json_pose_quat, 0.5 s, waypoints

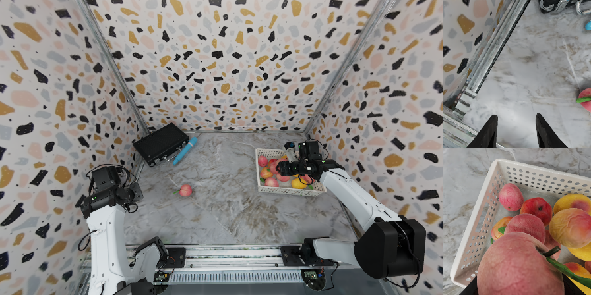R 347 -255 155, 53 18 -83, 22 -97 -8, 63. L 199 421 175, 42 24 -87, 51 -86 1, 40. Camera -57 65 790, 64 -2 -77, -1 -100 2
{"right": {"position": [0.347, -0.255, 0.155], "rotation": [0.068, -0.952, -0.093, -0.284], "gripper": 0.063}, "left": {"position": [0.199, 0.421, 0.175], "rotation": [0.063, -0.934, -0.254, -0.244], "gripper": 0.040}}

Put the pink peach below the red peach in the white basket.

{"right": {"position": [0.343, -0.328, 0.136], "rotation": [0.089, -0.946, -0.118, -0.289], "gripper": 0.045}}
